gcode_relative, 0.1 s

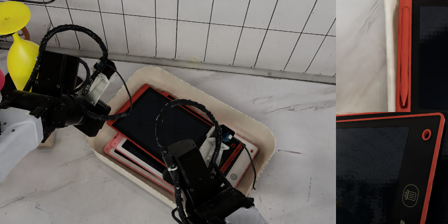R 461 14 49, 67 16 -73, -26 -86 -43, 44. L 543 215 77, 51 -27 -82, -47 -88 0, 3. Camera 160 24 766, 50 6 -86, 13 -99 1

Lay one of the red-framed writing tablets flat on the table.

T1 G91 G1 X0.6 Y0.2 Z-0.2 A0.8 B0.0 C-1.9 S43.8
T2 G91 G1 X0.0 Y0.0 Z0.0 A0.0 B0.0 C0.0 S0.0
